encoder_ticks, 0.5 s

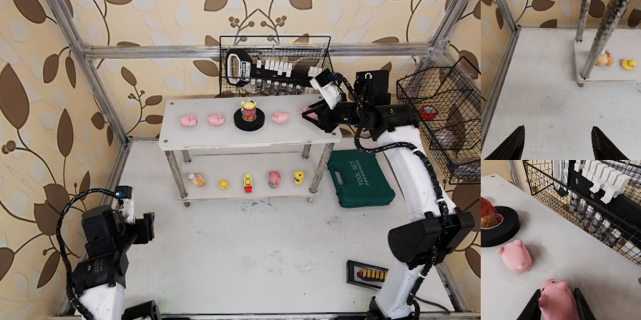R joints 9 109 124 -49 -32 -21, 477 -139 377, 62 64 -46, 72 -69 1, 30. L joints 16 40 42 -41 13 10, 246 336 216, 81 0 -59, 0 -100 0, 65. Camera -117 51 882, 64 1 -77, -1 -100 -2
2147,3283,3458,1486,1682,1806,30,2228,2499,2522,1585,2196,2162,65

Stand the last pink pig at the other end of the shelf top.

2148,3278,3439,1483,1682,1808,27,2228,2499,2522,1585,2196,2162,65
